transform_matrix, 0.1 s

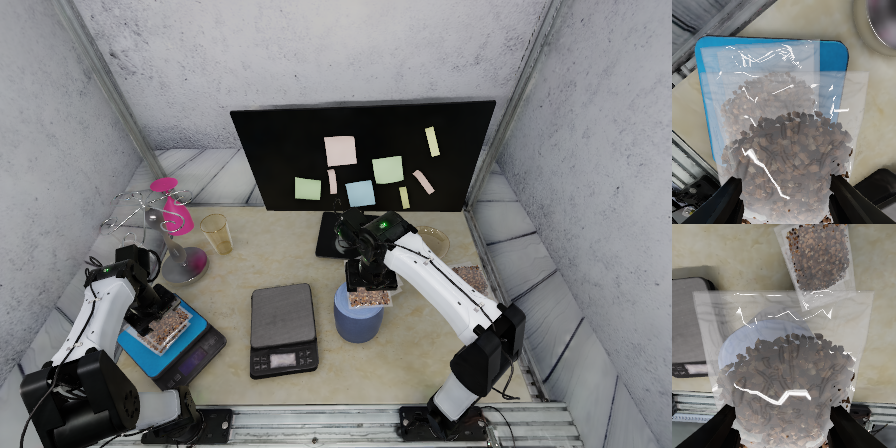R 251 -130 222, 15 2 -99, 5 -100 -1, 59. L 221 402 125, 10 13 -99, 83 -56 1, 57. Camera -132 -55 882, 66 0 -75, -1 -100 -1
right matrix: 0.988 0.050 0.146 0.251 0.048 -0.999 0.018 -0.130 0.147 -0.010 -0.989 0.222; gripper: 0.059
left matrix: 0.550 0.829 0.102 0.221 0.818 -0.560 0.134 0.402 0.168 0.009 -0.986 0.125; gripper: 0.057

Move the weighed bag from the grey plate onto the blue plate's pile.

right matrix: 0.986 0.032 0.161 0.255 0.031 -0.999 0.009 -0.109 0.162 -0.004 -0.987 0.228; gripper: 0.019
left matrix: 0.489 0.868 0.089 0.217 0.851 -0.497 0.167 0.431 0.189 -0.006 -0.982 0.121; gripper: 0.016
